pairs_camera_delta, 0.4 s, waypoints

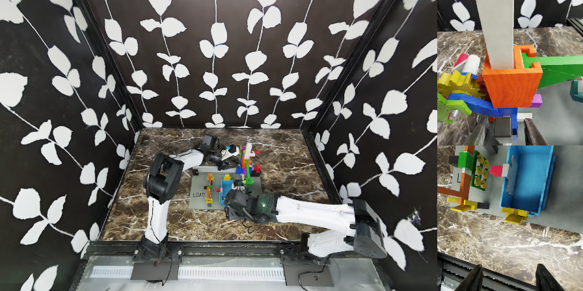R 58 272 751, -34 30 89, 94 8 33, 51. L 90 90 902, 91 28 30, -3 78 -63, 34. Camera 883, 1 -63 -77

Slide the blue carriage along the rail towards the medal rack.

R: position x=+0 y=+0 z=+0 rotation rx=-0.1 ry=-0.1 rz=+0.0 grip=+1 | L: position x=+0 y=-4 z=+1 rotation rx=-0.2 ry=-1.1 rz=-1.0 grip=+1
